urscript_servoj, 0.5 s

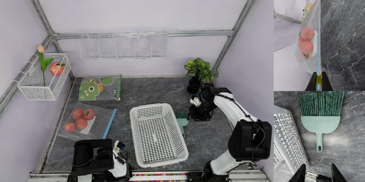R joints -1 92 73 -70 -16 0, 284 -263 127, 1 29 -96, -3 -96 -29, 45. L joints -83 103 25 -59 -66 -70, 158 246 53, 85 44 -30, -10 -42 -90, 7. Camera -125 53 875, 64 -1 -77, -2 -100 -1
servoj([-0.0247, 1.6109, 1.2718, -1.2304, -0.2795, -0.0009]) # right
rq_move(128) # right
servoj([-1.4423, 1.8017, 0.4297, -1.0330, -1.1439, -1.2218]) # left
rq_move(235) # left

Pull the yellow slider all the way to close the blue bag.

servoj([-0.0254, 1.6109, 1.2705, -1.2321, -0.2788, -0.0012]) # right
rq_move(126) # right
servoj([-1.4440, 1.8157, 0.4062, -1.0719, -1.1540, -1.2428]) # left
rq_move(255) # left
